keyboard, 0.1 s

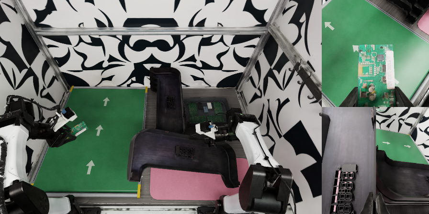R 136 680 365, -91 40 10, 2 -20 98, 4. L -369 673 375, 44 82 37, 64 1 -77, 47. Camera 911, 1 79 61, 100 -1 0

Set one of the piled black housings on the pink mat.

R> d4 f11 s3 k1 l2 x4 L> x8
